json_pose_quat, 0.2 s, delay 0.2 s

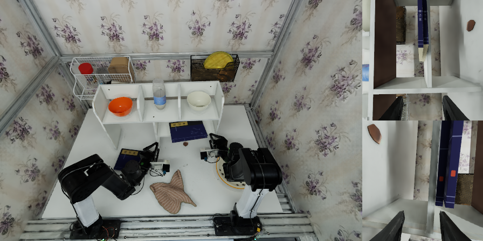R 393 -231 107, 88 44 -15, 14 6 99, 46. L 326 53 134, 88 -47 -2, -1 2 -100, 49. Camera -144 -63 876, 66 -1 -75, -2 -100 -1
{"right": {"position": [0.393, -0.231, 0.107], "rotation": [0.340, 0.403, 0.643, 0.556], "gripper": 0.046}, "left": {"position": [0.326, 0.053, 0.134], "rotation": [0.363, -0.365, 0.613, -0.599], "gripper": 0.049}}

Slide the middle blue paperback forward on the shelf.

{"right": {"position": [0.395, -0.230, 0.110], "rotation": [0.343, 0.398, 0.640, 0.561]}, "left": {"gripper": 0.050}}
